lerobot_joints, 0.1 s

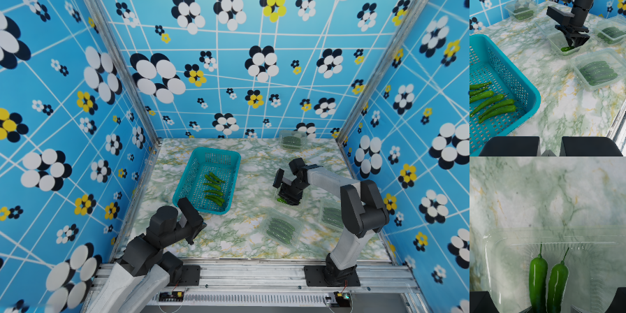R joints 15 104 66 -43 -16 -53, 311 -207 18, 7 31 -95, 94 -35 -5, 44. L joints -30 23 38 -48 17 11, 132 181 174, 55 -66 -52, -77 -64 -1, 0. Camera -123 60 875, 64 1 -77, 0 -100 -1
{"right_j1.pos": 14.9, "right_j2.pos": 104.3, "right_j3.pos": 66.0, "right_j4.pos": -42.9, "right_j5.pos": -16.1, "right_j6.pos": -52.7, "right_grip.pos": 59, "left_j1.pos": -30.4, "left_j2.pos": 23.4, "left_j3.pos": 38.1, "left_j4.pos": -47.7, "left_j5.pos": 16.7, "left_j6.pos": 11.0, "left_grip.pos": 0}

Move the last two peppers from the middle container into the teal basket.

{"right_j1.pos": 15.0, "right_j2.pos": 104.8, "right_j3.pos": 65.7, "right_j4.pos": -39.8, "right_j5.pos": -14.2, "right_j6.pos": -52.4, "right_grip.pos": 62, "left_j1.pos": -30.4, "left_j2.pos": 23.4, "left_j3.pos": 38.1, "left_j4.pos": -47.7, "left_j5.pos": 16.7, "left_j6.pos": 11.0, "left_grip.pos": 0}
